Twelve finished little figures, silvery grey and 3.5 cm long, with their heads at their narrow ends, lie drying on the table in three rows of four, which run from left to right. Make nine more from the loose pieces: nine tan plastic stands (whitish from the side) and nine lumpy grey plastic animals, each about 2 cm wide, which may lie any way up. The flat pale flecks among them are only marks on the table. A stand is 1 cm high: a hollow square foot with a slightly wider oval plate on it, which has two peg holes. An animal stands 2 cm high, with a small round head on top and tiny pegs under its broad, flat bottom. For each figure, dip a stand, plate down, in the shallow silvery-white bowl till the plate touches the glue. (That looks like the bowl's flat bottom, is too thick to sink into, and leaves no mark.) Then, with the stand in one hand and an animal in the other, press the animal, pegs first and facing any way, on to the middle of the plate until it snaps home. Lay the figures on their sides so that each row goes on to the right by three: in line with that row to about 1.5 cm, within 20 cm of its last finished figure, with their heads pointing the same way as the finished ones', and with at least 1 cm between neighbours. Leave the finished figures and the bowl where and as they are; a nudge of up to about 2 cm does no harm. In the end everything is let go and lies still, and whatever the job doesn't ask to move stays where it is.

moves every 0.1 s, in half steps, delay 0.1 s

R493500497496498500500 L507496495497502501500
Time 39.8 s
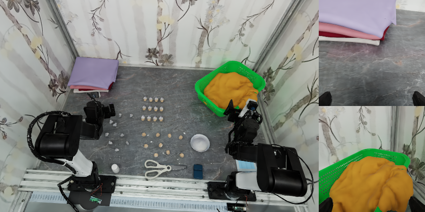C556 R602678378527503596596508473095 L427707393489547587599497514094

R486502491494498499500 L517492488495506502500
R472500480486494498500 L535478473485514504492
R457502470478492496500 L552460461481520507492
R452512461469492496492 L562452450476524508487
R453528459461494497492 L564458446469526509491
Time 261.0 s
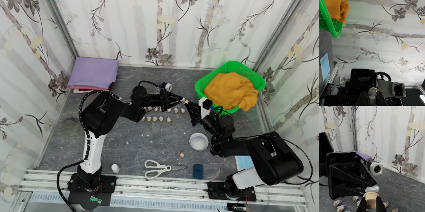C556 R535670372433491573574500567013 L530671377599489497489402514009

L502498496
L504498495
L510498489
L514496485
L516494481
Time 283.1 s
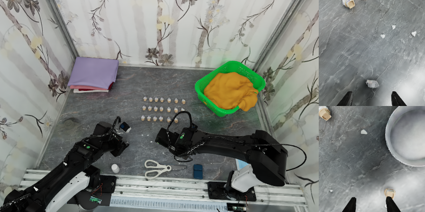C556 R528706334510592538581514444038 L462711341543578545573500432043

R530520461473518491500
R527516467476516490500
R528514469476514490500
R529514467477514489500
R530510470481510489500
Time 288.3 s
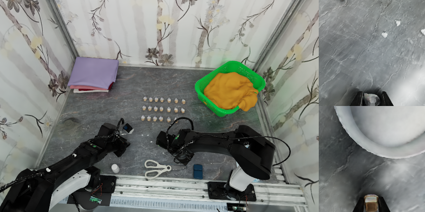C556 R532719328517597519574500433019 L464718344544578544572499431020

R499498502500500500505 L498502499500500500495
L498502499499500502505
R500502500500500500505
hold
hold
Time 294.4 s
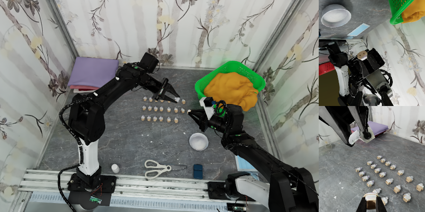C556 R538675363421524557561514578013 L523661370585545473546458578019

R485406499550490526500 L510496498488498503500
R485418495542490523500 L507498499490498502500
R488434492533492518500 L508498502493498501500
R489442490530492517500 L507500499
R490446489530492517500 L507500499
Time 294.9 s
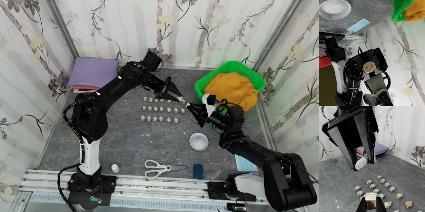C556 R536666367418503557557506582013 L526659369585543471546465582019

R492454489525494512500 L506500501
R494460486522494510500 L505500503
R494460484518496509500 L503500504
R494466484514496507500 L502500505
R496472485513496506500 L502500505
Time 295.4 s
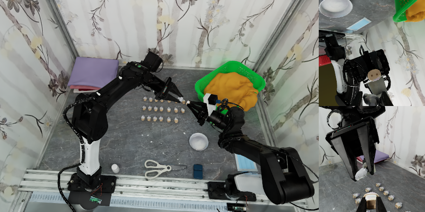C556 R535663367417496556556503583013 L526659369585543470545467583019

R494474484511496505500 L502500505
R495474487511496505500 L502500505
R496478489510496503500 L501500503
R499480493508498502500
R500488496
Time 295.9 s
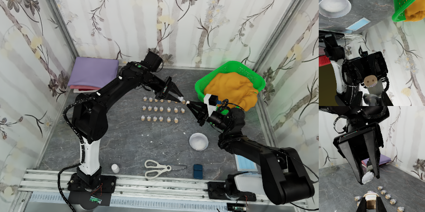C556 R535661366416492554554501584013 L527659369586543471545466583019

R501494498
hold
hold
R499504502
R501504503
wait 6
L502504501
L503506499
L507510499
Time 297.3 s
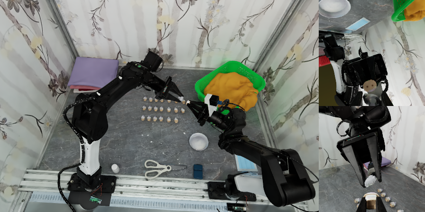C556 R535660365416491553554500584013 L527659369586542471545466583019

L510514498
L508516497
L507514499
L507510499
L508508497
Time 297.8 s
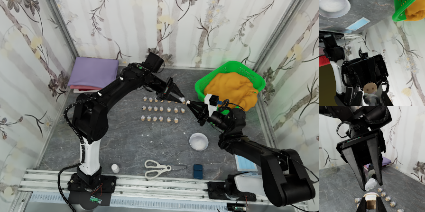C556 R535660365416491554554500584013 L528660369586542470545466582019

L506508496
L506508496
L503506499
L503504499
hold
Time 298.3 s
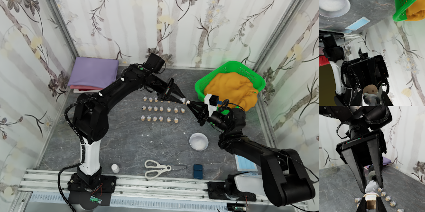C556 R535660365416491554554500584013 L529660368586542470545467583019

hold
hold
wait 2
L500502500
L500502500
L499502502
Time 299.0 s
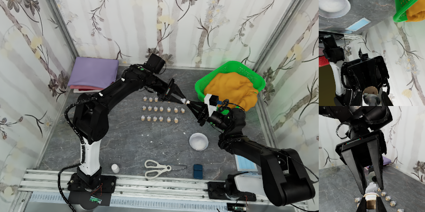C556 R535660365416491554554500584013 L530661368586542470545467583019

hold
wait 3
L501498498
L504498495
L511496492
L517492488
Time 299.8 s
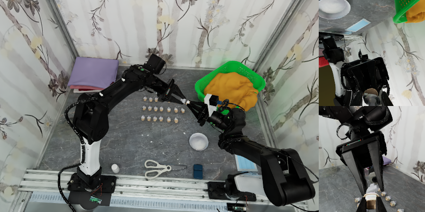C556 R535660365416492554554500584013 L530662368585543471545467583019

L521488484
R499496497 L526486479
R499494497 L519488483
R497494496 L517486484
R497492496 L519484478
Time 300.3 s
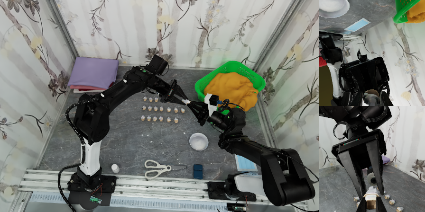C556 R535661366417492555555501584013 L532662367585543471544468584019

R497494496 L515486483
R495494496 L509486486504504497500
R495494496 L507486486504506495500
R495494496 L503488488504506495500
R495494496 L498488490504506497500
R495494496 L498488490504506497500
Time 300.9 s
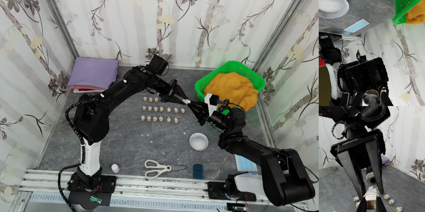C556 R535661366417492555555501583013 L532662368585544472543468584019

R497494496 L500488491502504496500
R497494496 L500488491
R499494497 L502488492
R499494497 L502488492
R499494497 L502488492
R499496497 L502490492
R499496497 L502492492
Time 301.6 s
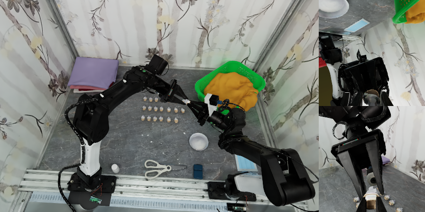C556 R535660366417492555555501584013 L532661367586544472544467584019

L501494494
L501496494
L503496495
L503496495
L503498495
L503498495
L502498496
R500504500
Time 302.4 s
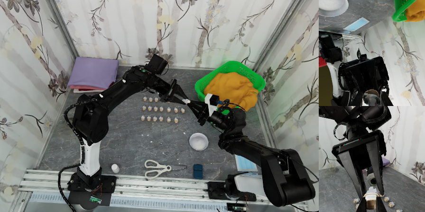C556 R535660366417491554555500584013 L532660367586543472544467583019

R499506502
R499504502
R499504502
R499504502 L501500498500502500520
R499504502 L501500498500502500520
R503506504 L500500500500500500513
R513510511497508501500 L491500514
R514510511497508501500 L489502519
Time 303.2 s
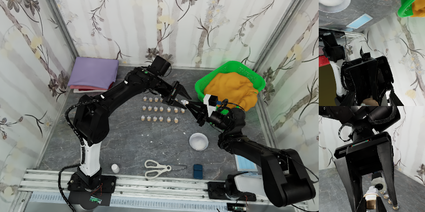C556 R533659364414490550551499586013 L534660364585542469547466582038

R511510510497508501500 L489502517
R509510509496508500500 L492502512
R509510509496506500500 L497502507
R506510505496504500500 L493500505
R505512503 L487498509
